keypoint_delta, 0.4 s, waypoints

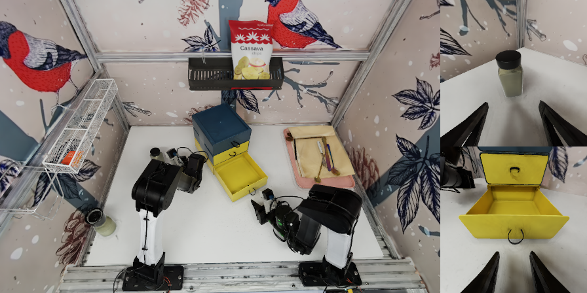R 163 843 409, -46 34 82, 87 -1 49, 49. L -231 825 572, -74 30 60, 65 8 76, 78. Camera 883, 0 77 64, 100 -1 0

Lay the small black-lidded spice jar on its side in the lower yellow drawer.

R500500500496500498504500502 L501491507498484506496496495
